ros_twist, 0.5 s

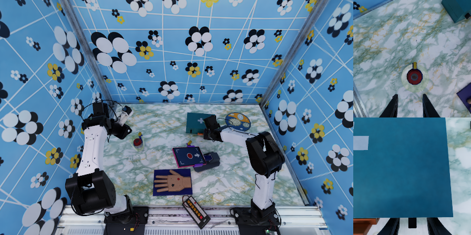R 442 -145 34, 55 -7 -83, -10 -99 1, 36. L 349 324 216, 50 -29 -81, -51 -86 -1, 33. Camera -119 67 883, 64 0 -77, 1 -100 0

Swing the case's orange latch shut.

right_twist: {linear: {x: -0.011, y: 0.073, z: 0.137}, angular: {x: 0.05, y: 0.34, z: 0.02}}
right_gripper: {position: 0.026}
left_twist: {linear: {x: 0.000, y: 0.000, z: 0.000}, angular: {x: 0.00, y: 0.00, z: 0.00}}
left_gripper: {position: 0.034}
